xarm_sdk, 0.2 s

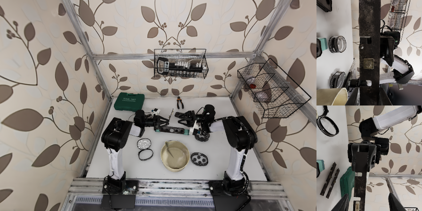R 354 -59 184, -5 100 1, 0 -1 100, 50. L 346 26 168, 2 -100 -2, 5 -2 100, 24. Camera -145 48 887, 66 4 -75, 1 -100 -4
right.set_servo_cartesian([354.4, -58.5, 183.9, 89.7, 0.1, -176.9])
right.set_gripper_position(459)
left.set_servo_cartesian([346.4, 26.4, 167.6, 91.0, 2.8, 1.4])
left.set_gripper_position(220)

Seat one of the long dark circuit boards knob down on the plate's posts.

right.set_servo_cartesian([357.7, -48.3, 175.3, 90.0, -0.6, -175.4])
right.set_gripper_position(457)
left.set_servo_cartesian([338.2, 25.1, 176.9, 89.8, 0.1, -0.6])
left.set_gripper_position(177)
